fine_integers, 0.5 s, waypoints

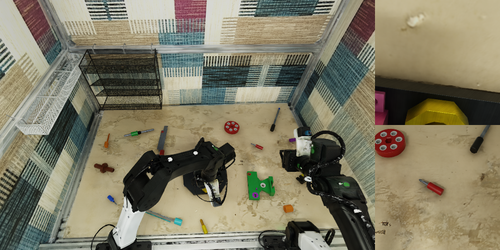R 256 -308 233, 81 -1 -58, -2 -100 -1, 53. L 228 -15 53, 4 0 -100, -21 98 0, 43. Camera -147 70 872, 65 -2 -76, -4 -100 -1
25584,-30789,23322,-27896,305,-14353,5310,22785,-1548,5323,-3246,30885,14,4286

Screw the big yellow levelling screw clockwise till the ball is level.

25582,-30786,23308,-27897,303,-14348,5420,22772,-1639,5507,-3327,30880,46,4194
